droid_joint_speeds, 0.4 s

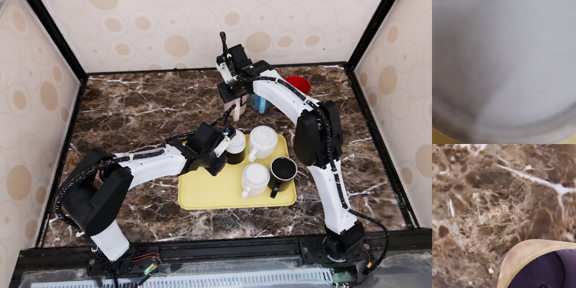R joints 28 135 123 -45 0 2, 523 -27 107, 48 26 -84, 44 -90 -2, 45. L joints -44 100 55 -12 3 5, 293 11 47, 36 -42 -83, -76 -65 1, 14. Camera -111 33 837, 51 -1 -86, -5 -100 -2

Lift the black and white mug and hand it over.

[0.00, -0.03, 0.11, -0.30, 0.02, 0.01, 0.51, 0.00, -0.01, 0.02, -0.03, 0.00, -0.01, 1.00]
